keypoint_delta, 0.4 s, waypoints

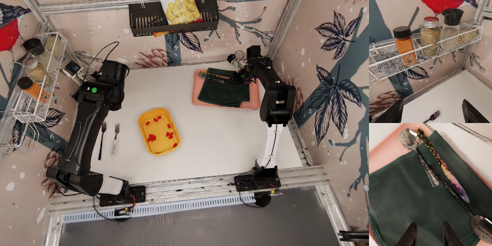R 241 845 718, -36 85 39, 77 3 64, 30. L -378 558 445, -85 32 42, 44 0 90, 69. Camera 945, -2 88 48, 100 2 0

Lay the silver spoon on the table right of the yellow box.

R448548546456469488418456506 L500500500502500504498500496
